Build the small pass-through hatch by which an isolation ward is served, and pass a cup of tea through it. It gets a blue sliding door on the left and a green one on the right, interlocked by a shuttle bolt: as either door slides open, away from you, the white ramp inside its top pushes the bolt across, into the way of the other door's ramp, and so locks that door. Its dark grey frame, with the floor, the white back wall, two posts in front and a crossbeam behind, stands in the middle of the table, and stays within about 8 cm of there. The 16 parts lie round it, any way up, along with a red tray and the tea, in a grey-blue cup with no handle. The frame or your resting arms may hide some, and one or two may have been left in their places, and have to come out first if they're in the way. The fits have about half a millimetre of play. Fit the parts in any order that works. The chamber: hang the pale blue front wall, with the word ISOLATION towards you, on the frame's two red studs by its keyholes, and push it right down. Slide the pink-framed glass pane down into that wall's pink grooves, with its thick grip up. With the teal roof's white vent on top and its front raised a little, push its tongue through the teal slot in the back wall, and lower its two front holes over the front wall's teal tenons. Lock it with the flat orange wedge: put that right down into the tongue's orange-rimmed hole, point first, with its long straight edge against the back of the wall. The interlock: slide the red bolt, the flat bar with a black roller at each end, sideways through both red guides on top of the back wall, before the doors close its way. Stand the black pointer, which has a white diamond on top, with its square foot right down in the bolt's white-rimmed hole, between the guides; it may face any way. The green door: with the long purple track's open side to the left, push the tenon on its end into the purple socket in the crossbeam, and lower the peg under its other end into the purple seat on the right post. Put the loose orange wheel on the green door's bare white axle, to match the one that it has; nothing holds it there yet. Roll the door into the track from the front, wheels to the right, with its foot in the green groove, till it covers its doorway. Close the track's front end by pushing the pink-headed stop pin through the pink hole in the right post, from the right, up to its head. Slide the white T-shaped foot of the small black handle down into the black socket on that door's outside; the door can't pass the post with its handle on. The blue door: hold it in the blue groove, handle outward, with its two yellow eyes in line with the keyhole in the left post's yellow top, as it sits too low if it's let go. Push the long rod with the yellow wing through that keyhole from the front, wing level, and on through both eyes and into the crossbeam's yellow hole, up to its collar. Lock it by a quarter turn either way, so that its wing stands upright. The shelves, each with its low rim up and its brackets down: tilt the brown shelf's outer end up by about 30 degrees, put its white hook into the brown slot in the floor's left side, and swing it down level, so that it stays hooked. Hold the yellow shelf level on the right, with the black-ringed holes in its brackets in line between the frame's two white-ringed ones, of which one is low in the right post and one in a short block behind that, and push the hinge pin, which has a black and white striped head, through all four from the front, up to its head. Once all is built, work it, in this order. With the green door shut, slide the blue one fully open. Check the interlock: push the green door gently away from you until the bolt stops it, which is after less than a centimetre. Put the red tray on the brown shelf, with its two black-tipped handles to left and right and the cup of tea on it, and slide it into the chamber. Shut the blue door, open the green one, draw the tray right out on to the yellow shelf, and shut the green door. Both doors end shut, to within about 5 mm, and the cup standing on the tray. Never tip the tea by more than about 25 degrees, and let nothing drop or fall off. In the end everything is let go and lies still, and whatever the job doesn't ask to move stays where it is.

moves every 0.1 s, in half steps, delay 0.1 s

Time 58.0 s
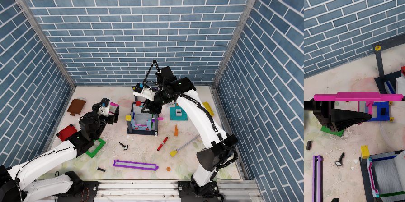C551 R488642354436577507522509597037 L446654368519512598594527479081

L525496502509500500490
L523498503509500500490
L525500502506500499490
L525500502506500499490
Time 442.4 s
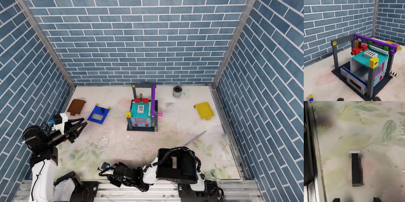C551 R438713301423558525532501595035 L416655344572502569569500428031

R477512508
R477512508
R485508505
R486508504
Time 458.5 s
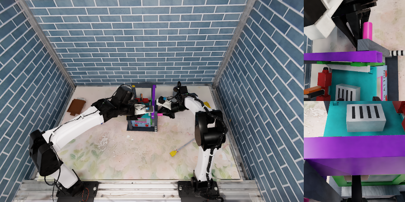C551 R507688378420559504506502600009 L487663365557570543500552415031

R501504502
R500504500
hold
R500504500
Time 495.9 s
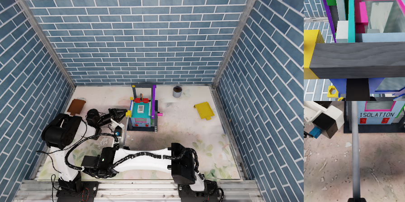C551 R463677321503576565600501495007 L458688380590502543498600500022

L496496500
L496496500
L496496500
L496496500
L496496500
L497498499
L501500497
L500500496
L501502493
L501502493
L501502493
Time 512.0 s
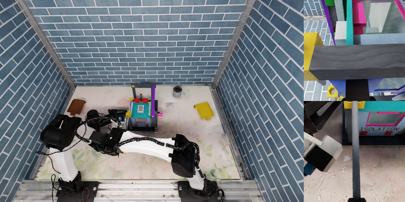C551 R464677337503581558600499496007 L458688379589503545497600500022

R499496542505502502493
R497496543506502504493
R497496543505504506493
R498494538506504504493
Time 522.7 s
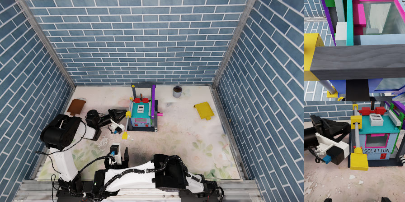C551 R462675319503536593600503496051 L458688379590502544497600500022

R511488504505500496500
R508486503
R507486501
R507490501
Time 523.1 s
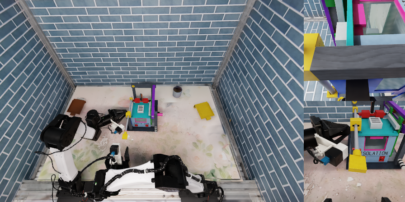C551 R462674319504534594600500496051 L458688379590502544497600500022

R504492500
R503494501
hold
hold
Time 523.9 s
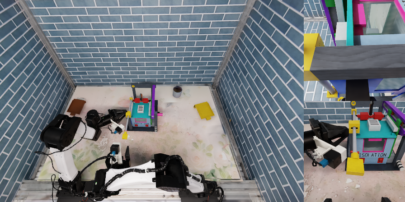C551 R463673319504534594600501496051 L458688379590502544497600500022

R502512543502500523500
R494514549502500528500
R483512541502498528500
R471510533501496522500
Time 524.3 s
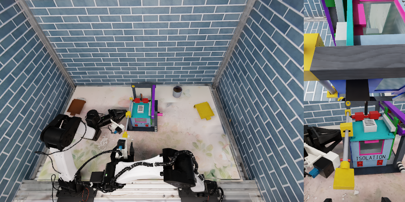C551 R467675327503534594599511493051 L458688379590502544497600500022

R470510527502494514500
R474510525501496513500
R479508521502496510500
R480504514500496509500
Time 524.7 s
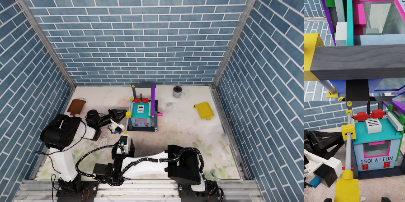C551 R466676331501533594599515494051 L458688379590502544497600500022

R482504513501496506500
R482504515500496504500
R486508517
R487508515
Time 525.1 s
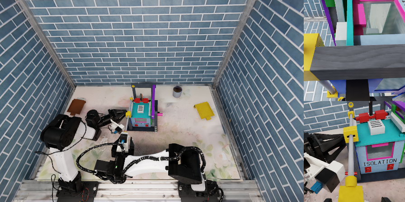C551 R466677334500532595599516494051 L458688379590502544497600500022

R486506508498496505500
R484504503498496505500
R485504500496496506500
R487506499496496506500
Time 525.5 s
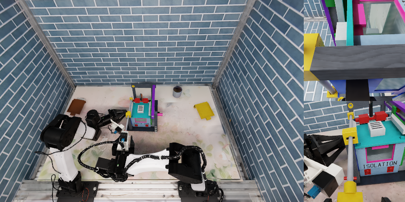C551 R465677335500532595599515494051 L458688379590502544497600500022

R487506499496498506500
R488506499496498506500
R488506499
R490506498
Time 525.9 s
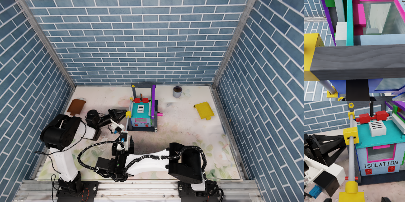C551 R465677335500533595598517495051 L458688379590502544497600500022

R491504500
R493504499
R496502500
hold
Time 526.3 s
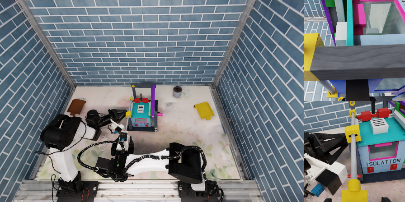C551 R464677335499534594598518495051 L458688379590502544497600500022

hold
hold
hold
R498504501
R500504500
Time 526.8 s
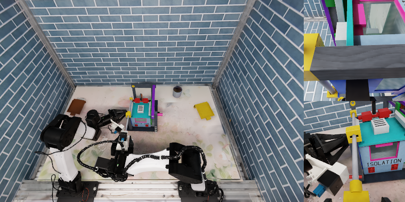C551 R464677335498534594598518495051 L458688379590502544497600500022

R500504500
R500506500
R500504500
R500504500501500497495
R500502500501500497495
R500500500502500499494
R500500500502500499494
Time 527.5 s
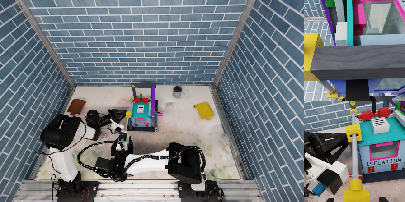C551 R464677335499534594598518495046 L458688379590502544497600500022

R500500500502500499494
R502500499502500499494
R502500499501500497494
R502500499501500497494
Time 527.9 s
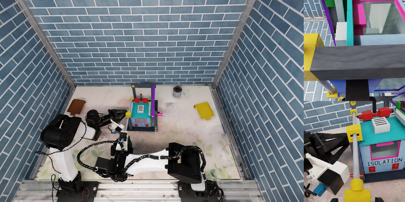C551 R464677335498534594598519495036 L458688379590502544497600500022

R504500498501500497494
R504500498501500497494
R504500500501500497494
R504500500501500497494
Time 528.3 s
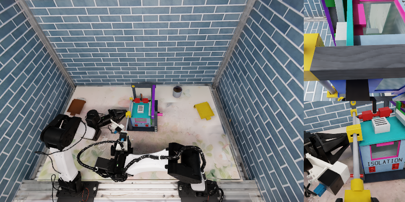C551 R464677335498533594598518495027 L458688379590502544497600500022

R504500500501500497494
R502500499500500500494
R503500501500500500495
R503500501500500500495
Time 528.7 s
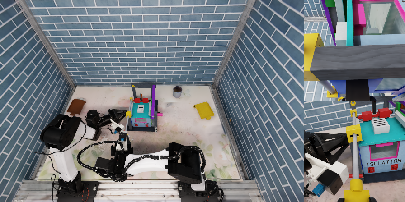C551 R464677335499533594598517495026 L458688379590502544497600500022

R502500499500500500507
hold
hold
hold
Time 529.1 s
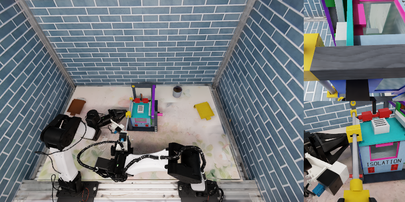C551 R464677335499533594598517495026 L458688379590502544497600500022

R502500504499500498500
R502500505498500496500
R501500508499500494500
R501500508499500492500
R500500511500500489500
R501500513500500489500
R499500513499500487500
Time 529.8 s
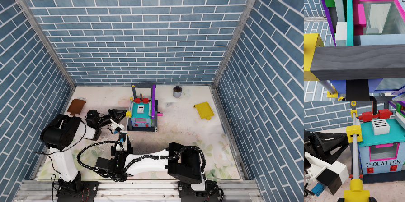C551 R464677335499533594599514496026 L458688379590502544497600500022

R500500515499500487500
R501500517499502487500
R500500520499502487500
R500500520499502487500
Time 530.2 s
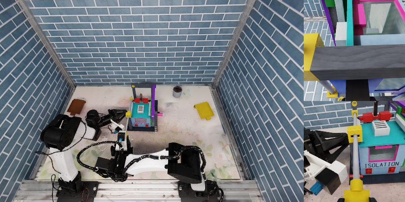C551 R464677335500533594599510497026 L458688379590502544497600500022

R499500522499502487500
R498500525499502487500
R498500525499502487500
R500500529499504487500
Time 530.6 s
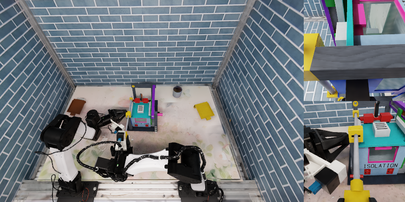C551 R464677335500533594600504498026 L458688379590502544497600500022

R501500530499504487500
R500500539499504492500
R501500546498504495500
R500500548
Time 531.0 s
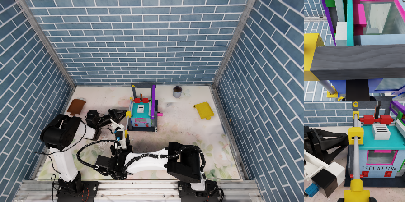C551 R464677338502533594600501497026 L458688379590502544497600500022

R500502544
R499502542
R499502542
R499500542
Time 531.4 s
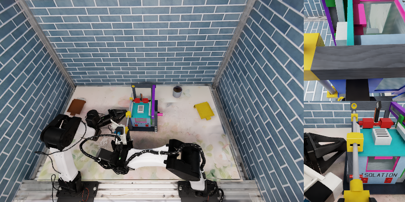C551 R464677344504533594600500496026 L458688379590502544497600500022

R499500542
R498500540
R498500540
R498500534
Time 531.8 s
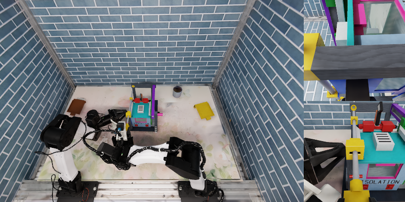C551 R464677348504533594600499496026 L458688379590502544497600500022

R498500529
R499500527
R499502527
R499500527
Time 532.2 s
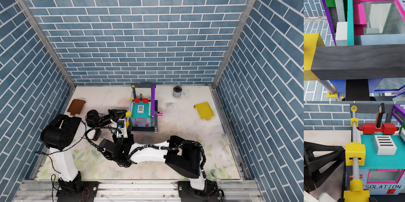C551 R464677351504533594600499496026 L458688379590502544497600500022

R499500527
R498502529
R498502529
R498502525
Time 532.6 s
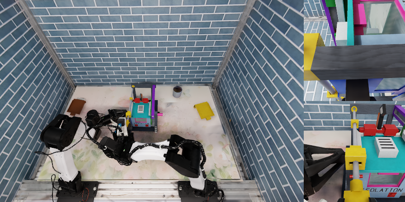C551 R464677353504533594600499497026 L458688379590502544497600500022

R498502521
R497502519
R497502517
R498502514
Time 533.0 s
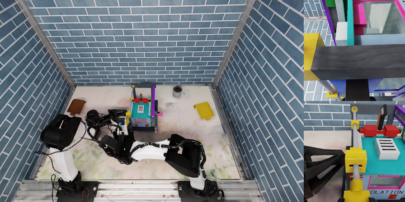C551 R465677355503534594600500497026 L458688379590502544497600500022

R499502507
hold
hold
hold
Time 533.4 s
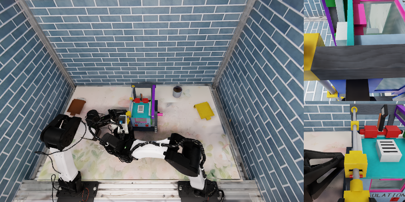C551 R465677356503534594600500496026 L458688379590502544497600500022

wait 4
R498500501
R498500505
R499500507
R500500509
R499500512
R499500513
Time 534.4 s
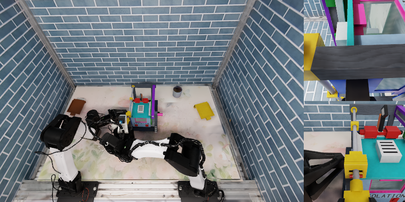C551 R465677357504534594600499496026 L458688379590502544497600500022

R498500516
R499500518
R500498520
R498498521
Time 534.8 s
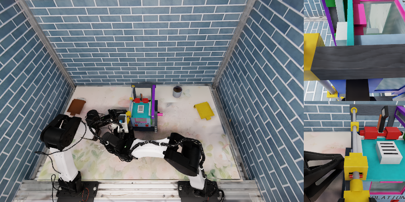C551 R465677358504534594600499496026 L458688379590502544497600500022

R500498520
R498498521
R500498520
R499498518
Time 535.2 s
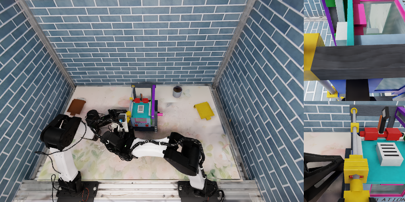C551 R465677359504534594600499496026 L458688379590502544497600501022

R499498512
R499498507
R499498507
R499498507
R499498507
R499498507
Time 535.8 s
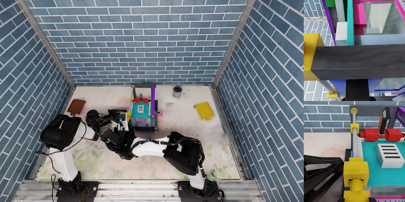C551 R465677360504534594600499496026 L458688379590502544497600501022

R498500505
hold
hold
hold
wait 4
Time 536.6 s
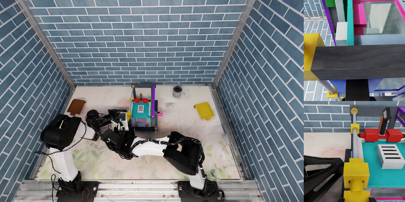C551 R465677360504534594600499497026 L458688379590502544497600501022

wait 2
L501500502500500500514
L500502500500500500514
L500500500500500500513
L499500507495496498500
L496500511492494497500
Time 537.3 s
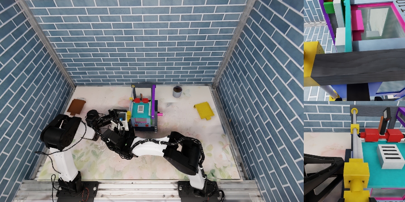C551 R465677360504534594600498497026 L459688378591502542496600504035

L496500511492494497500
L479500512494494496500
L462498513497494497500
R499498503500500509500 L446496511
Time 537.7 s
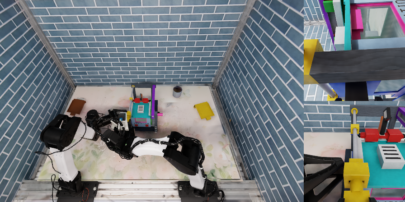C551 R465677360504534594600498497026 L456689379590503544496600501035

R499498503499500512500 L447496504
R499500503500500515500 L458496495
R499500503499500518500 L469498490497506499500
R499500503501500522500 L476500487497506499500
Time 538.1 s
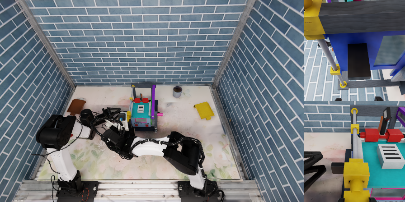C551 R465677360503534594600500497026 L447687381589502546497600503035

R499500503500500524500 L481502487496506500500
R501500502500498524500 L483504488496506500500
R501498502500498524500 L483506488496504500500
R503498501500498524500 L484508490496504500500
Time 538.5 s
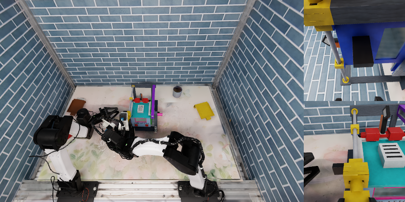C551 R464677360501533594600507496026 L444686381589502546497600503035

R503498501498498521500 L489508490
R504498500498498529500 L495508489
R504498498497498537500 L500508489
R504498498497496543500 L500508491
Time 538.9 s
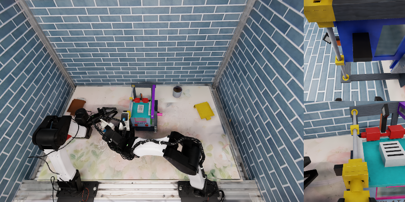C551 R464677361499533595599515496026 L443686381589502545497600503035

R504498498498496545500 L500508491
R504498498499496547500 L501508493
R504498498499496547500 L499508494
R504498498499498547500 L500504496
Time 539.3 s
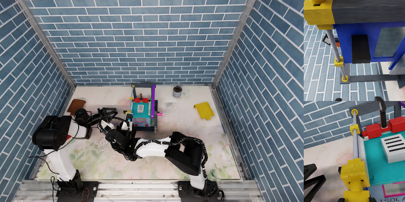C551 R465677361492531595594534497026 L443687380590502544497600501035

R504498498497496547500
R504498498497496547500
R504498498497496547500
R502498499498496545500
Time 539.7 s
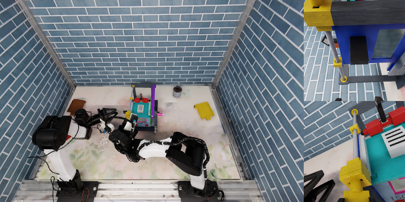C551 R465677361486528595585553497026 L443687380590502544497600501035

R504498498498496545500
R504498498498496545500
R504498498499496547500
R504498498498496545500
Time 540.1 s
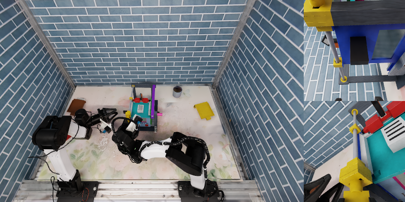C551 R465678361481524595573569498026 L443687380590502544497600501035

R504498498498496545500
R504498498498496545500
R504498498498496545500
R502498499498496545500
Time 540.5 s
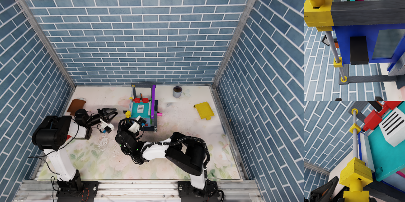C551 R465678361476519595558582498026 L443687380590502544497600501035

R502498499501498546500
R504498498501498546500
R504498498501500546500
R504498498501498546500
